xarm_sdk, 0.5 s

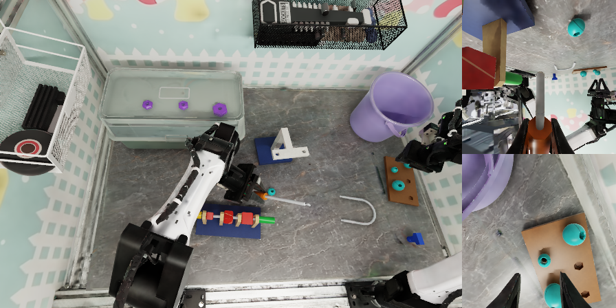R 388 -467 78, 18 -10 -98, -49 -87 0, 40. L 266 51 147, -31 -76 -58, 90 -43 8, 18. Camera 127 179 750, 40 -8 -91, -4 -100 7
right.set_servo_cartesian([388.1, -466.8, 78.5, 179.9, -11.9, -29.3])
right.set_gripper_position(362)
left.set_servo_cartesian([265.8, 51.5, 147.3, 171.9, 54.2, 58.0])
left.set_gripper_position(163)

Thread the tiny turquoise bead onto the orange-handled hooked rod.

right.set_servo_cartesian([373.8, -463.8, 64.8, 178.2, -8.2, -29.3])
right.set_gripper_position(364)
left.set_gripper_position(0)
